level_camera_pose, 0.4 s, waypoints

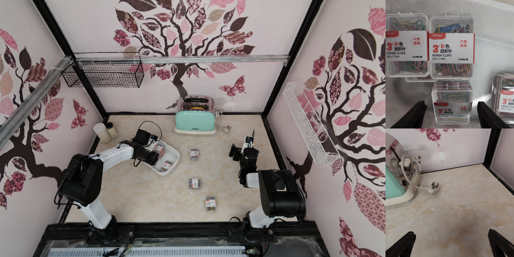R 263 788 522, 11 35 93, 98 8 -15, 93. L -239 842 489, 14 93 34, 92 1 -40, 63. Camera 899, -1 77 64, 100 1 0
R566697381511535593598508485093 L440711372514593534592501460063

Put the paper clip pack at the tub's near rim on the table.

L441713373514593533592500460063
